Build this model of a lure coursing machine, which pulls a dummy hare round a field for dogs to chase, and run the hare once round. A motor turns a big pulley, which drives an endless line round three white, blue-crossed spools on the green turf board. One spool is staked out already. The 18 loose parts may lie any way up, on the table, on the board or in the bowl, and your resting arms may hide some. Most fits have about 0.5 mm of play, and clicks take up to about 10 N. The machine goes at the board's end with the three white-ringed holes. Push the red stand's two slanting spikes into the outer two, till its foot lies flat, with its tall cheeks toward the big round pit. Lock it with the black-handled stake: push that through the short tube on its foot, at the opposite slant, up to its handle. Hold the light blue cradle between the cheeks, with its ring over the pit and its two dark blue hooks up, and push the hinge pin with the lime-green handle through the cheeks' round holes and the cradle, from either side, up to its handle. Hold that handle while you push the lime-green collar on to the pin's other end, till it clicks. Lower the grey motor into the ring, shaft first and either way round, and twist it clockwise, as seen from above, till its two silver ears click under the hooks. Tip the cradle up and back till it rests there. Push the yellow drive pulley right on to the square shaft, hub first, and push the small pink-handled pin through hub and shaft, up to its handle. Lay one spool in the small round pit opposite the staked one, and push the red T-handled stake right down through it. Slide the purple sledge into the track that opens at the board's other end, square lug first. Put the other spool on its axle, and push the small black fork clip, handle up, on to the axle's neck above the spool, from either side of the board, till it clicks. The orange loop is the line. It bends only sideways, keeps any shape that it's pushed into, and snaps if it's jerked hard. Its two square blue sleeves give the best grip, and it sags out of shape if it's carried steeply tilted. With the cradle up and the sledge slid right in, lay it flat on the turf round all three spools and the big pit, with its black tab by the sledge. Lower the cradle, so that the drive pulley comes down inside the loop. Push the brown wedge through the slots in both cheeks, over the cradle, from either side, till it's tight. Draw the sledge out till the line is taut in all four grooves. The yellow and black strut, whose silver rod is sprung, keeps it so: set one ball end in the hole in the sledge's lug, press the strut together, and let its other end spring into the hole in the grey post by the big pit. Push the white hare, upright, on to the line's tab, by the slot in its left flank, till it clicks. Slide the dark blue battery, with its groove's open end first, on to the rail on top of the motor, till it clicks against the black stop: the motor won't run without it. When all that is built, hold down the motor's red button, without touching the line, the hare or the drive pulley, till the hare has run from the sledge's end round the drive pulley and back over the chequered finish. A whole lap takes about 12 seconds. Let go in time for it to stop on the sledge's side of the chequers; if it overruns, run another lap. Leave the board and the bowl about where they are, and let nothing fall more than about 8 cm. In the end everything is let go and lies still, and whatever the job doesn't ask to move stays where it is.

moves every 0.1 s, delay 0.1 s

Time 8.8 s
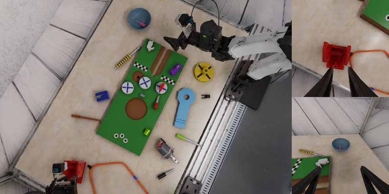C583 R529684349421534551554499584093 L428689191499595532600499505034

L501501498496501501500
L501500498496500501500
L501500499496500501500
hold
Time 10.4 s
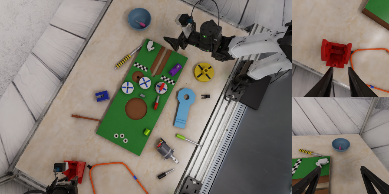C583 R529684349421534551554499584093 L428689189499596528600500505034

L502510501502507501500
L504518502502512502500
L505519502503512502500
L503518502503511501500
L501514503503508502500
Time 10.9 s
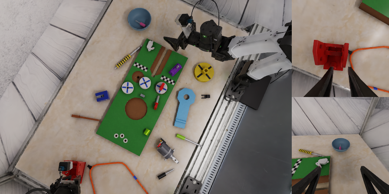C583 R529684349421534551554499584093 L430694189501596528600500498034

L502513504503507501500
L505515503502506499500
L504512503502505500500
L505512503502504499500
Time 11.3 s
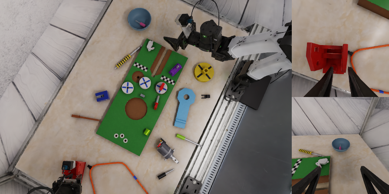C583 R529684349421534551554499584093 L430697190501596529600501492034

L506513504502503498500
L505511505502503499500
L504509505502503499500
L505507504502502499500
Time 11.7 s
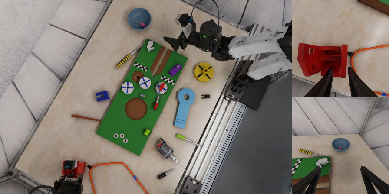C583 R529684349421534551554499584093 L431699190502596529600501491034

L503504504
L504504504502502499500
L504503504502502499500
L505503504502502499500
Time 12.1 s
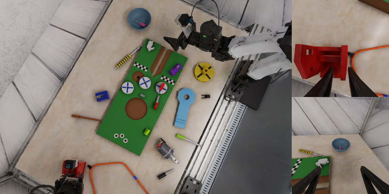C583 R529684349421534551554499584093 L430700190502596529600501491034

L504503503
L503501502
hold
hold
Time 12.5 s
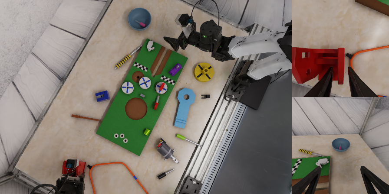C583 R529684349421534551554499584093 L431701191503595531599500490034

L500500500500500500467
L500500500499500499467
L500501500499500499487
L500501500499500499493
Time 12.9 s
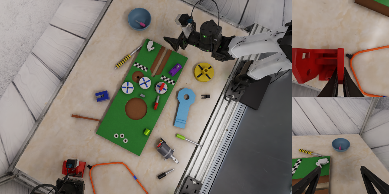C583 R529684349421534551554499584093 L432701191503595531599500489008

L499501499499500500493
L499501499499500500493
hold
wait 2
L498502499
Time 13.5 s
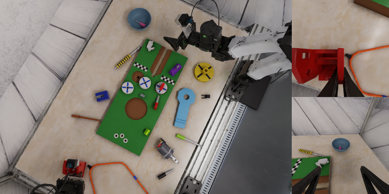C583 R529684349421534551554499584093 L432700191503595531599500489008

L499502500
L499503500
L500504500
L501504500
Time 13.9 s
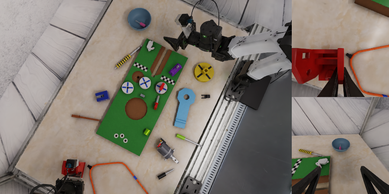C583 R529684349421534551554499584093 L431700191503595530599501489008

L501504500
L501503500
L500503500
L500503500
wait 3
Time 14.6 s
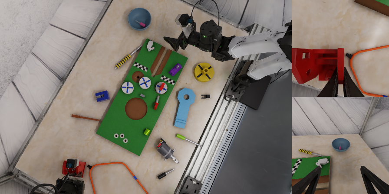C583 R529684349421534551554499584093 L432701191503595530599500489008

R502493497498499496500 L501485502
R505486493495498492500 L502470503501500500493
R504484494496498493500 L502470503
R502470494497498496500 L510471510503501501493
R503470492497498495500 L521478516503503499493
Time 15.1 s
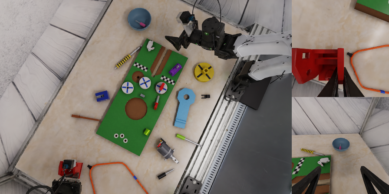C583 R530679348422538550554498584093 L430695192501595530599502489008

R504464491497497495500 L528474523504504500493
R502468492498498497500 L521467521505503503493
R503469490498497497500 L522463524506503505493
R504471489497497496500 L524467525507503505493
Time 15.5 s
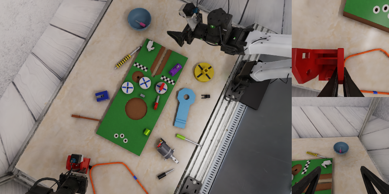C583 R531668347422539549553499585093 L438695197508595530599497484008

R505463488497497496500 L532475527507504503493
R503465490498497498500 L524479524507503503493
R504464490499497499500 L523479526508503503493
R506467489498497498500 L523478526508503504493
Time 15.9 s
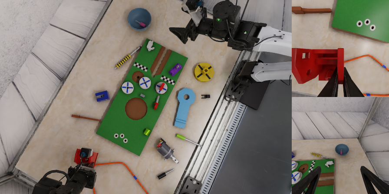C583 R531657345422541548552499586093 L447692204510594532598497478008

R506460488498497498500 L531479529508503503493
R504464490499497500500 L524478524508502504493
R504469490 L524477527509503504493
R505477490499497499500 L524478527509503503493
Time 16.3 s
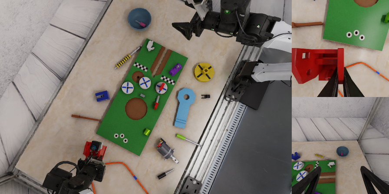C583 R532646343422541546550499586093 L456691211512593534596497473008

R505474490499497499500 L530480530509504502493
R504470491 L535480533509505502493
R504470491 L537480535509505501493
R504473491 L536479534510505501493
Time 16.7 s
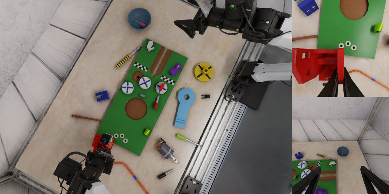C583 R533640342422543545549499587093 L465690219515592536595497467008

R504481493 L533480533510504501493
R503486495 L532481532510505501493
R503491495 L530482529510504501493
R502491496 L521482522509503502493
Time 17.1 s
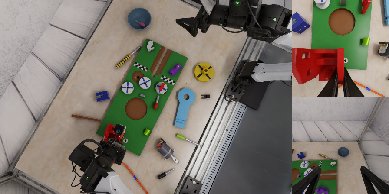C583 R534637341422544544549499587093 L476689229519591538592497460008

R501489496501499503500 L517487516509502501493
R501488496501499503500 L514491512508502501493
R501488497501499503500 L514494510507502501493
R500491498 L514493511507502501493
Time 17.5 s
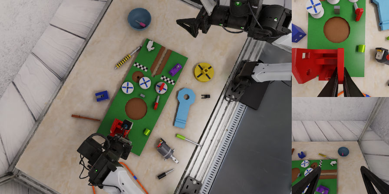C583 R534636341421543544548499588093 L482691232521590539590497457008

R500495499 L510489510507501502493
L505488506508500502493
L502488503507500502493
L502490501507500501493
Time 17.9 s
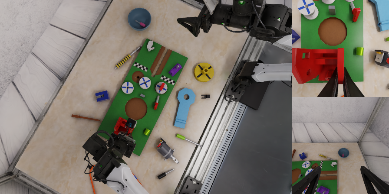C583 R534634340420542544548500588093 L485693234523589538589496455008

L503492500506500501493
L503494499506500500493
L503492500506500501493
L502492500506500500493
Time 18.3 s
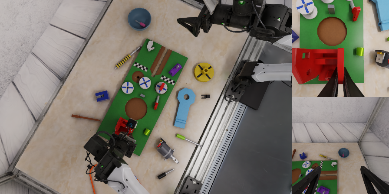C583 R534634340420542543548500588093 L485694234523589539589497455008

L503492500505500500493
L502492500505500500493
L503492500505500500493
L503492500505500500493
